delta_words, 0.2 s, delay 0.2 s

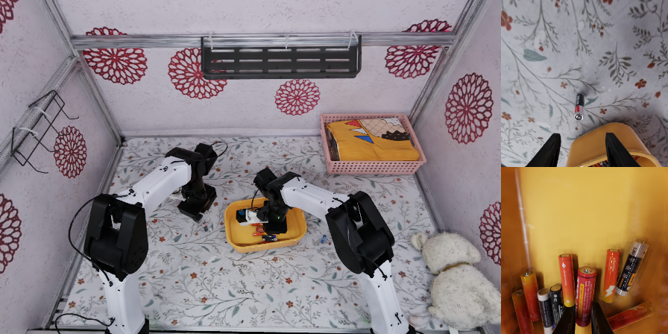R 40 865 444, -15 99 0, -1 0 100, 14. L -168 789 460, 1 100 -1, 46 0 89, 44. Camera 882, -2 78 63, 100 3 0

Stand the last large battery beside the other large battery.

R left 2 up 85 near 1 tipaway 9 cw 4 tipleft 17 close 14 L right 62 up 50 near 11 tipaway 1 ccw 6 tipright 26 close 1
